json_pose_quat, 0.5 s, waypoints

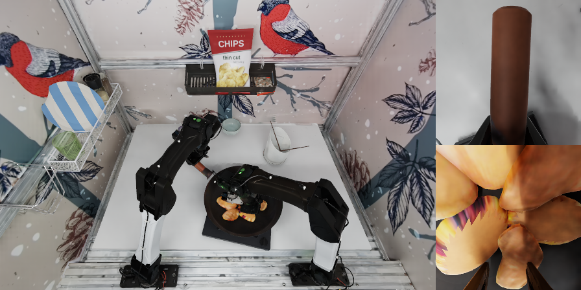R 227 -93 92, 12 -32 -94, 96 -21 20, 39. L 390 162 182, 19 29 -94, 80 -60 -2, 31. Camera -119 51 884, 64 0 -77, -1 -100 -1
{"right": {"position": [0.227, -0.093, 0.092], "rotation": [0.167, 0.777, 0.605, -0.054], "gripper": 0.039}, "left": {"position": [0.390, 0.162, 0.182], "rotation": [0.088, -0.882, -0.438, -0.152], "gripper": 0.031}}

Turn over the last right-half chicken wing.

{"right": {"position": [0.233, -0.097, 0.078], "rotation": [0.167, 0.779, 0.602, -0.046], "gripper": 0.038}, "left": {"rotation": [0.090, -0.880, -0.440, -0.155], "gripper": 0.025}}
